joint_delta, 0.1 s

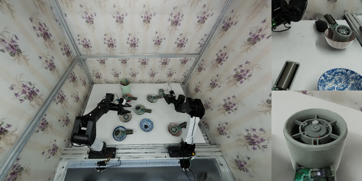R joints -12 132 59 52 -43 -16, 520 -286 42, 80 54 -26, 56 -83 2, 36. L joints -9 90 54 -24 80 59, 273 96 206, -6 -99 -16, -100 5 2, 47. Camera -122 58 896, 65 -2 -76, -2 -100 1

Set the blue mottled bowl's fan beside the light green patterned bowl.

R499512496502498502464 L500500500500500500499
